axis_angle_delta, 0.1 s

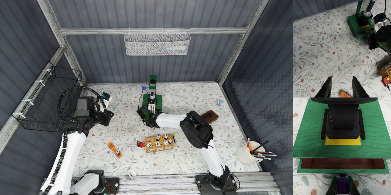R 423 15 31, 73 -8 -68, -11 -99 0, 18. L 295 248 244, 64 -29 -71, -41 -91 0, 31. Camera -122 54 880, 63 -1 -77, -2 -100 -1

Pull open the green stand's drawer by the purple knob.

right position: -3.2 0.4 0.4; rotation: 0.09 1.00 0.00 6.2; gripper: 1.4
left position: 0.0 0.0 0.0; rotation: -0.25 -0.53 -0.81 0.1; gripper: 3.2
